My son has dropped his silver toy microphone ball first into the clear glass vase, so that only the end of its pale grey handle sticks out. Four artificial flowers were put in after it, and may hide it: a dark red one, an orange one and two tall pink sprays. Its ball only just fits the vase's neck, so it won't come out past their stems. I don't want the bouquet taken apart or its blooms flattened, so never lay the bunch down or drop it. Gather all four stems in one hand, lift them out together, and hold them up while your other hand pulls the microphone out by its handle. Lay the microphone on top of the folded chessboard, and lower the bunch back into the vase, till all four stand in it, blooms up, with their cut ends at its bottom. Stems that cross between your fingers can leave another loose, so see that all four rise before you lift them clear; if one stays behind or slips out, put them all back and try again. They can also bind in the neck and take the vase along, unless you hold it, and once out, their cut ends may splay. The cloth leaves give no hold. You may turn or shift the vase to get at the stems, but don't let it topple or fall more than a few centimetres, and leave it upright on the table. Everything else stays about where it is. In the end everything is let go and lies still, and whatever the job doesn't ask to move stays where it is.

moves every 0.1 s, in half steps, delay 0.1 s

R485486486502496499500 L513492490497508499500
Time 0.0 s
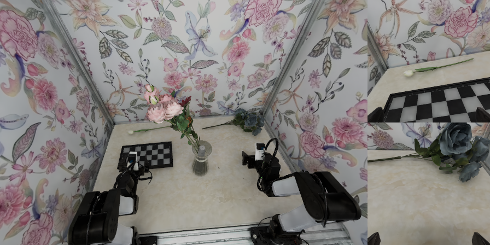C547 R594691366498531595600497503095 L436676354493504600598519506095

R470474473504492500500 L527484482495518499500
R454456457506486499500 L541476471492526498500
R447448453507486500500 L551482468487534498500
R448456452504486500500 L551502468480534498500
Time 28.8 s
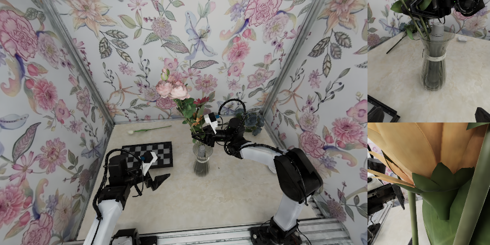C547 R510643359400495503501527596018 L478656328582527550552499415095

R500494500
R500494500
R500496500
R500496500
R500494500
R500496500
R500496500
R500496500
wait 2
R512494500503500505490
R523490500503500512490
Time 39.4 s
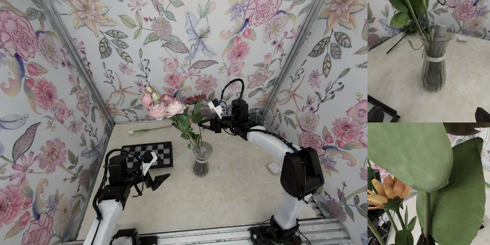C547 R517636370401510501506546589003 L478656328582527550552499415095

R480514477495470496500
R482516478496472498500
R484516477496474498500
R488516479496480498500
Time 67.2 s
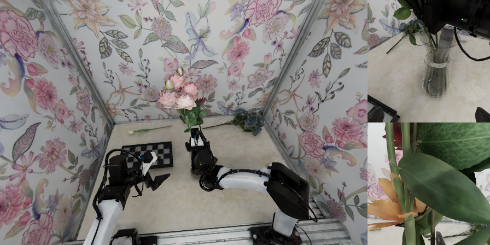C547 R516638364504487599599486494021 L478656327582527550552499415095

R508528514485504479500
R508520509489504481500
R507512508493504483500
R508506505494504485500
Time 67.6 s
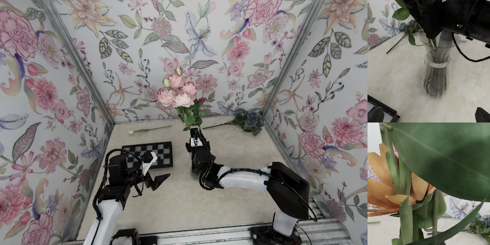C547 R516642365503491600598483495021 L478656327582527550552499415095

R508504505494504485500
R508504505494504485500
R508500505496502489500
R506498503498502492500
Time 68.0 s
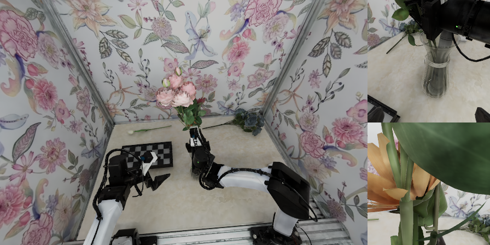C547 R516643365503493600598480495021 L478656327582527550552499415095

R505498501499502494500
R503498501499502494500
hold
hold
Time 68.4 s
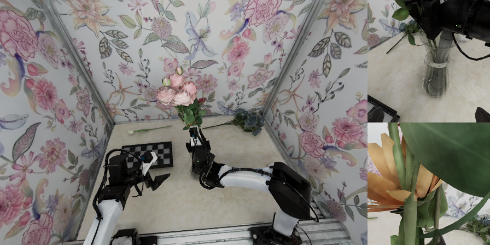C547 R516643365503493600597478495021 L478656327582527550552499415095

hold
hold
hold
hold
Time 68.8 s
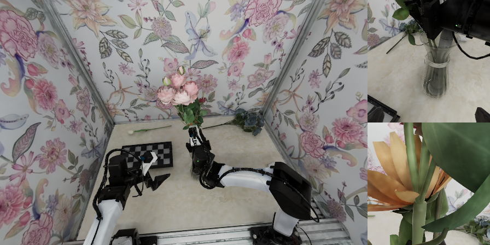C547 R517643366503494600597475495021 L478656327582527550552499415095

hold
R497500502501500506493
R493498504501500506493
R490500506501500506490
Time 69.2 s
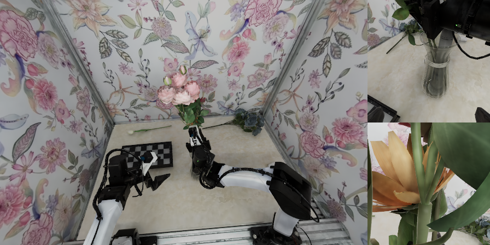C547 R516642366504494600597475495018 L478656327582527550552499415095

R486504508499500505493
R485510506499500503487
R485516506498500501490
R486520504497498499494
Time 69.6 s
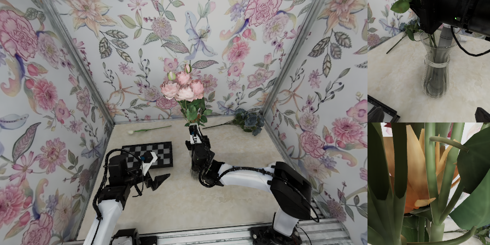C547 R516640366504493600598479494007 L478656327582527550552499415095

R488522503
R487522501
R488522503
R488520503
R489520502
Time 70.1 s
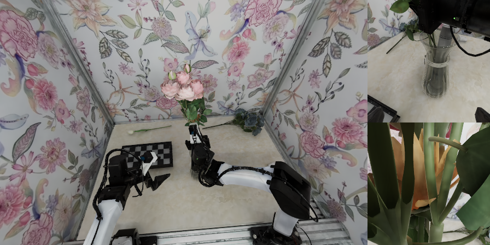C547 R516640367505493600597478494005 L478656327582527550552499415095

R491518501
R495516499
R496514500
R498514501
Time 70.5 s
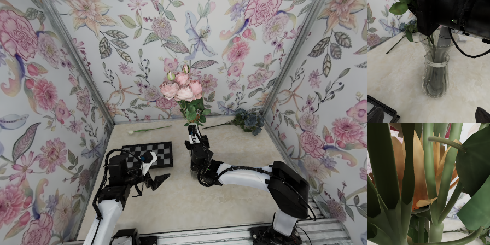C547 R515641367505493600597478494004 L478656327582527550552499415095

R498512501
R497512499
R497490502499500503497
R495466503
R492442507503500505497
R493416504504500507497
R497406502507500508497
R502402499511500510497
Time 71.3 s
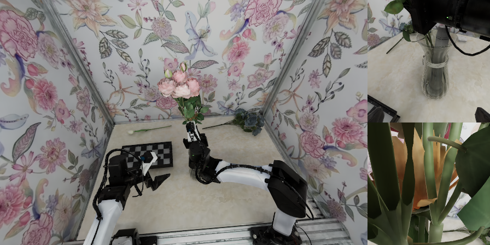C547 R513639369505496600597477494004 L478656327582527550552499415095

R506416494511500510497
R509426492511500510497
R509428492511500510498
R509428492512500509498
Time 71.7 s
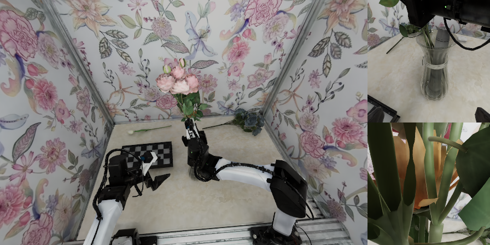C547 R513637369505497600597477494004 L478656327582527550552499415095

R509428492512500509498
R509428492512500509498
R509432492511500510498
R512442493511500510498
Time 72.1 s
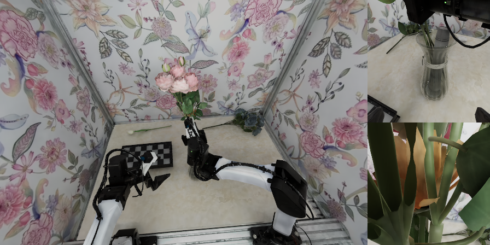C547 R512634369505496600597477494004 L478656327582527550552499415095

R514454492508500509498
R510470494507500508498
R505488497
R503496501
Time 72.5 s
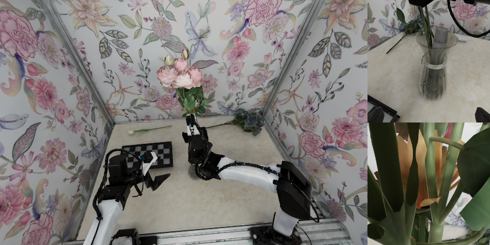C547 R513628368504492600598480494004 L478656327582527550552499415095

R503496501
hold
hold
hold
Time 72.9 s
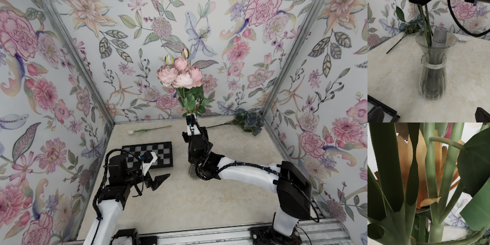C547 R513628368505491600598481494004 L478656327582527550552499415095

hold
L518514508501500495500
L534528515506498490500
L553548522509496483500
L554548533512490481500
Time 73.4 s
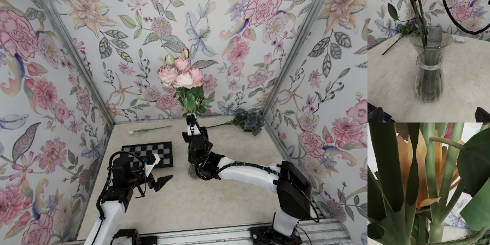C547 R513627368505491600598481494004 L483661327584525548550498413095

L552530541520486479500
L550514549526484478500
L551504551531482475500
L550500549533482473500
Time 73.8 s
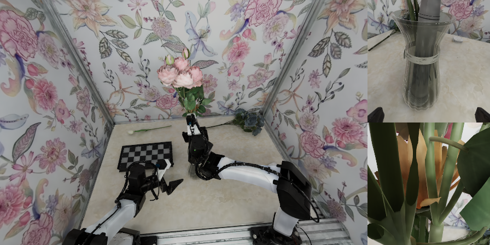C547 R513627368505491600598481494004 L493674329586520547549493413095

L553488550533482473495
L553472555536482474495
L551454556533484478500
L546444559528486481500
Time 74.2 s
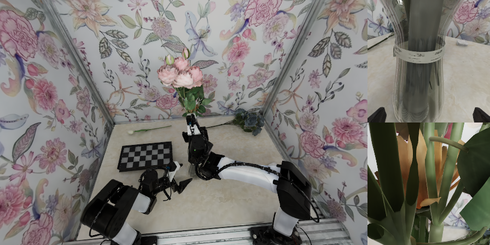C547 R513627368505491600598481494004 L504683334586512550551494414090

L530444547523488484500
L523464540514490489500
L520484530506490494500
L521492527502492496500
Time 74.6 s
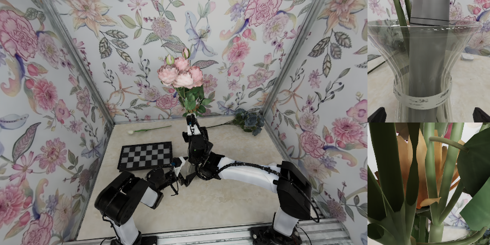C547 R513627368505491600598481494004 L511677341585502553553500415090

L519492524501494497500
L514500524499494498500
L509504520497494499500
L510508517496494500500
